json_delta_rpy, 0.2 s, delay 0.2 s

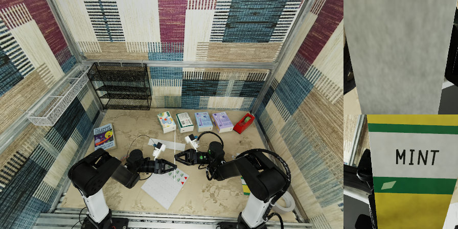R 261 -9 155, -1 100 -1, 37 0 -93, 92. L 223 5 132, 0 -100 -2, -36 -2 93, 51. Camera -102 -1 834, 69 3 -72, 3 -100 -1

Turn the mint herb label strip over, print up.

{"left": {"position": {"x": -1.3, "y": 0.5, "z": 0.1}, "rotation": {"roll": 0.0, "pitch": -0.1, "yaw": -0.1}, "grip": 0.48}}
